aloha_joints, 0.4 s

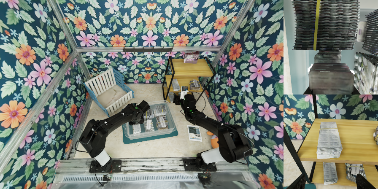R joints 16 84 44 24 13 4, 441 -222 196, 96 2 -29, 3 -100 1, 74. L joints -43 94 70 -57 -12 -51, 266 111 101, 25 4 -97, 16 -99 0, 43. Camera -120 73 885, 63 -1 -77, -1 -100 0
[-0.747, 1.632, 1.226, -0.988, -0.203, -0.885, 0.47, 0.273, 1.467, 0.764, 0.413, 0.235, 0.075, 0.81]

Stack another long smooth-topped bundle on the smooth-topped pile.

[-0.745, 1.626, 1.177, -0.939, -0.212, -0.876, 0.32, 0.258, 1.536, 0.842, 0.414, 0.204, 0.068, 0.82]
